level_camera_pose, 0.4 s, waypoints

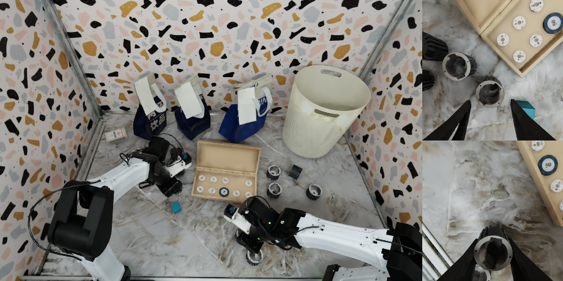R 121 822 271, -32 92 21, 56 1 83, 50. L -127 810 451, 26 93 26, 63 4 -77, 64. Camera 868, 1 78 63, 100 -2 0
R530706318468592521556501583050 L468703363526593526563504423064

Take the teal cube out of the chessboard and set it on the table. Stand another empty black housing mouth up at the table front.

R530705318468592521556501583036 L469700365528591529564505423065
